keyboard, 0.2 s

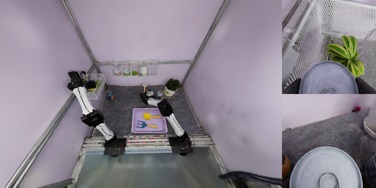R 122 837 673, 49 35 80, 86 -1 -52, 88. L -480 518 537, -17 67 73, 97 0 23, 74. Camera 877, -1 77 63, 100 1 0

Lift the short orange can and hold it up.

L> d1 w1 x14
